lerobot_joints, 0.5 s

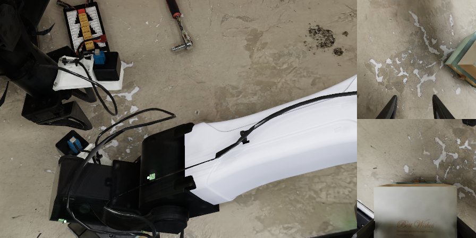R joints 79 97 62 -35 18 38, 120 46 83, 35 26 -90, 60 -80 0, 90. L joints -28 103 74 -52 29 73, 274 69 98, -13 -48 -87, -97 24 2, 49. Camera -120 4 725, 49 -10 -87, -20 -98 0
{"right_j1.pos": 78.7, "right_j2.pos": 96.8, "right_j3.pos": 62.1, "right_j4.pos": -35.2, "right_j5.pos": 17.7, "right_j6.pos": 38.5, "right_grip.pos": 96, "left_j1.pos": -28.1, "left_j2.pos": 103.2, "left_j3.pos": 74.0, "left_j4.pos": -52.5, "left_j5.pos": 28.9, "left_j6.pos": 72.8, "left_grip.pos": 51}

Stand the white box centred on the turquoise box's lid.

{"right_j1.pos": 78.5, "right_j2.pos": 98.7, "right_j3.pos": 60.9, "right_j4.pos": -33.1, "right_j5.pos": 17.5, "right_j6.pos": 38.3, "right_grip.pos": 93, "left_j1.pos": -28.1, "left_j2.pos": 103.2, "left_j3.pos": 74.0, "left_j4.pos": -52.5, "left_j5.pos": 28.9, "left_j6.pos": 72.8, "left_grip.pos": 52}
